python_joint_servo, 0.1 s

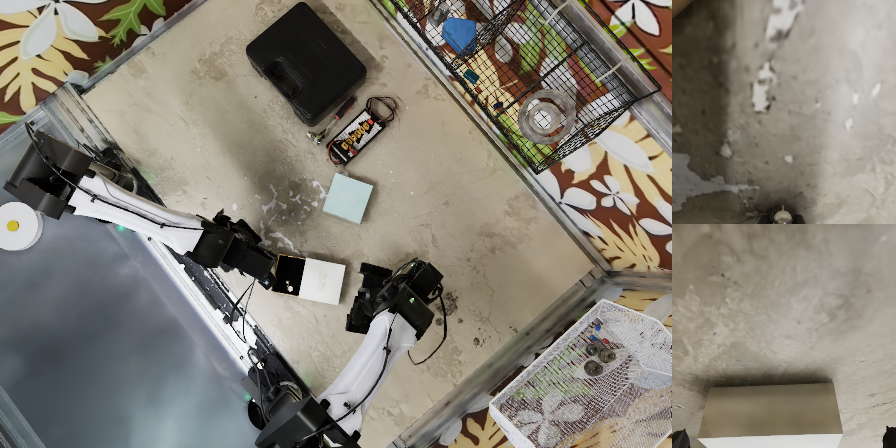R joints 6 103 68 -66 -17 57, 265 -225 61, -21 27 -94, -80 -60 1, 94. L joints -66 106 64 -49 -1 19, 131 21 19, -1 2 -100, -100 -8 1, 13. Camera 278 -135 924, 6 7 -100, 77 -63 0
right.servo_j([0.103, 1.789, 1.187, -1.145, -0.295, 1.002])
right.gripper.move(0.094)
left.servo_j([-1.150, 1.851, 1.121, -0.850, -0.013, 0.330])
left.gripper.move(0.013)

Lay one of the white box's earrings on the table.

right.gripper.move(0.095)
left.servo_j([-1.146, 1.847, 1.122, -0.850, -0.006, 0.334])
left.gripper.move(0.026)
